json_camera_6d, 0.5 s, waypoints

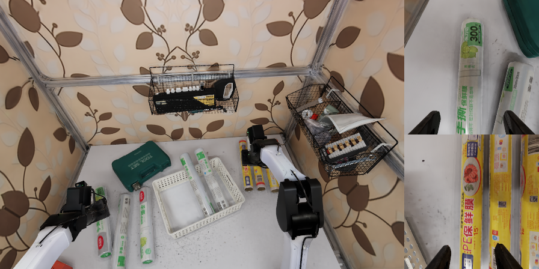R 218 122 934, 1 33 95, 100 1 -2, 50. L -405 291 779, -21 21 95, 91 -31 27, 70. Camera 869, -2 -70 -72
{"right": {"position": [0.218, 0.122, 0.934], "rotation": [0.010, -0.945, 0.326, 1.000, 0.005, -0.015], "gripper": 0.050}, "left": {"position": [-0.405, 0.291, 0.779], "rotation": [-0.357, -0.926, 0.126, 0.909, -0.313, 0.275], "gripper": 0.070}}

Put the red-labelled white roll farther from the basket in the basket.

{"right": {"position": [0.196, 0.152, 0.785], "rotation": [0.049, -0.956, 0.290, 0.982, 0.099, 0.160], "gripper": 0.075}, "left": {"position": [-0.410, 0.340, 0.837], "rotation": [-0.373, -0.879, 0.297, 0.917, -0.302, 0.259], "gripper": 0.065}}
